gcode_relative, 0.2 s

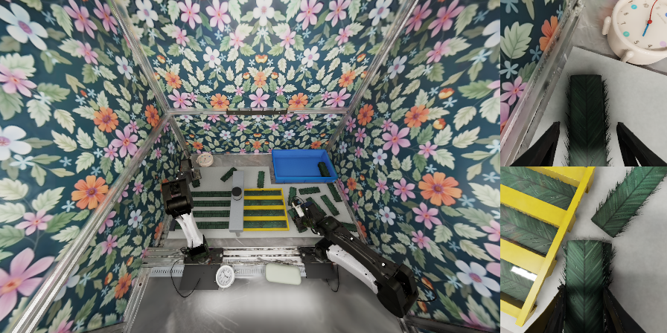R 176 -211 58, 45 21 -87, 40 -91 -1, 38. L 484 461 56, 57 21 -79, 34 -94 -1, 63. Camera -119 63 898, 63 0 -77, -1 -100 0

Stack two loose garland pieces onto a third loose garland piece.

T1 G91 G1 X-0.3 Y0.1 Z-2.0 A-0.1 B0.3 C-0.1 S27.8
T2 G91 G1 X-2.4 Y-0.7 Z-7.1 A-0.1 B0.2 C0.3 S64.0
